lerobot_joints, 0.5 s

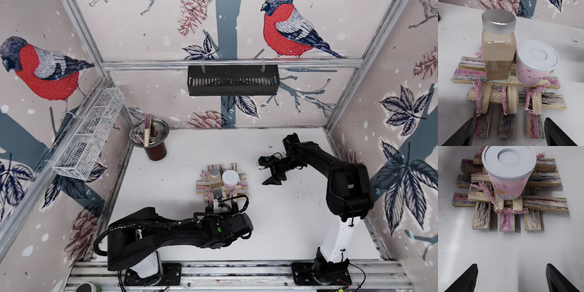R joints 8 113 81 -50 -42 -82, 368 -135 94, -1 69 -72, 100 6 4, 75. L joints -70 90 43 -13 -55 -65, 235 52 102, 87 2 -49, 9 -99 13, 75. Camera -116 55 895, 63 1 -77, 0 -100 -1
{"right_j1.pos": 8.3, "right_j2.pos": 112.7, "right_j3.pos": 81.1, "right_j4.pos": -50.4, "right_j5.pos": -42.3, "right_j6.pos": -82.5, "right_grip.pos": 79, "left_j1.pos": -70.2, "left_j2.pos": 90.2, "left_j3.pos": 42.9, "left_j4.pos": -12.8, "left_j5.pos": -55.2, "left_j6.pos": -65.4, "left_grip.pos": 79}

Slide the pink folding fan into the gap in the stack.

{"right_j1.pos": 7.9, "right_j2.pos": 112.3, "right_j3.pos": 81.5, "right_j4.pos": -51.9, "right_j5.pos": -43.4, "right_j6.pos": -83.6, "right_grip.pos": 80, "left_j1.pos": -70.9, "left_j2.pos": 90.3, "left_j3.pos": 42.3, "left_j4.pos": -14.9, "left_j5.pos": -56.8, "left_j6.pos": -67.2, "left_grip.pos": 80}
